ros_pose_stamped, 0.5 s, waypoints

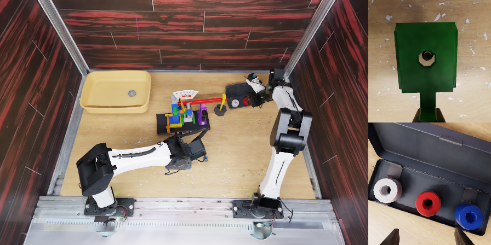R 512 -337 74, 43 25 -87, 50 -86 0, 56. L 172 21 83, 25 1 -97, 1 -100 -1, 14. Camera -137 -15 981, 49 2 -87, 2 -100 -1
right_pose: {position: {x: 0.5115, y: -0.3371, z: 0.0735}, orientation: {x: -0.932, y: -0.252, z: -0.250, w: 0.066}}
right_gripper: {position: 0.0558}
left_pose: {position: {x: 0.1720, y: 0.0210, z: 0.0828}, orientation: {x: -0.992, y: -0.006, z: -0.127, w: 0.005}}
left_gripper: {position: 0.0139}

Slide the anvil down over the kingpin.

right_pose: {position: {x: 0.5115, y: -0.3368, z: 0.0733}, orientation: {x: -0.932, y: -0.253, z: -0.249, w: 0.066}}
right_gripper: {position: 0.0552}
left_pose: {position: {x: 0.1733, y: 0.0212, z: 0.0669}, orientation: {x: -0.992, y: -0.012, z: -0.128, w: 0.005}}
left_gripper: {position: 0.0098}
